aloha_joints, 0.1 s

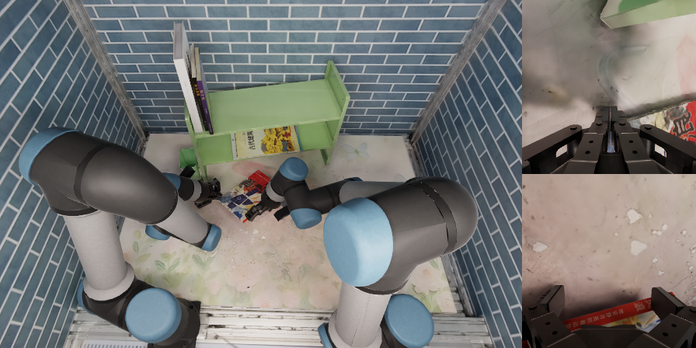R joints -160 -74 130 -151 -69 -198, 357 60 35, -4 36 -93, -62 72 31, 85. L joints -201 -69 147 -198 -103 -68, 437 220 24, 36 -38 -85, 58 -62 53, 1. Camera -113 29 1000, 55 3 -83, 2 -100 -2
[-3.512, -1.205, 2.569, -3.451, -1.800, -1.183, 0.01, -2.797, -1.296, 2.262, -2.627, -1.208, -3.462, 1.00]

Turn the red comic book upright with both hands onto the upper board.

[-3.512, -1.205, 2.569, -3.451, -1.801, -1.183, 0.00, -2.881, -1.292, 2.333, -2.748, -1.029, -3.642, 1.00]
